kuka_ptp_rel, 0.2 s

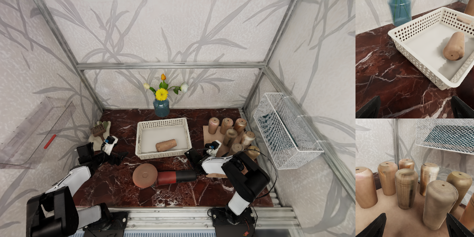R joints 35 97 36 -9 86 64, 306 -293 130, 61 -79 -6, -79 -61 8, 82. L joints 17 75 30 1 46 33, 328 274 127, 68 -55 -48, -62 -78 1, 95. Camera -91 -45 878, 64 -1 -76, -4 -100 -1

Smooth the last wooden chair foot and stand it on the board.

R: PTP_REL {A1 2.95, A2 -1.10, A3 0.70, A4 3.47, A5 -0.99, A6 -8.07}
R: GRIP(72.0)
L: GRIP(94.8)
